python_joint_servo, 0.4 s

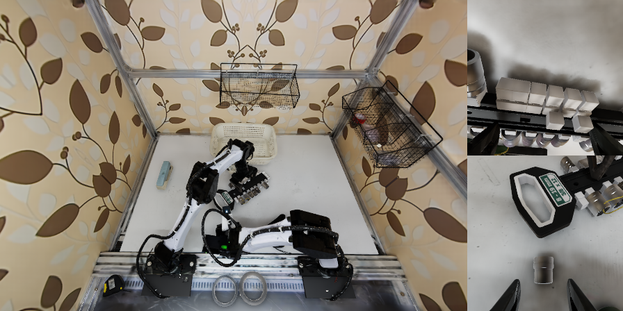R joints 85 115 71 -32 43 71, 148 80 50, 70 12 -70, 16 -99 -1, 44. L joints -35 146 130 -80 18 -81, 362 -6 33, -23 -22 -95, 74 -67 -2, 89. Camera -137 43 890, 62 2 -78, 1 -100 -1
right.servo_j([1.477, 2.012, 1.243, -0.562, 0.757, 1.234])
right.gripper.move(0.044)
left.servo_j([-0.602, 2.543, 2.267, -1.395, 0.310, -1.418])
left.gripper.move(0.089)

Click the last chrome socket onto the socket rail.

right.servo_j([1.478, 2.071, 1.227, -0.502, 0.754, 1.237])
right.gripper.move(0.045)
left.servo_j([-0.611, 2.573, 2.253, -1.378, 0.314, -1.409])
left.gripper.move(0.090)
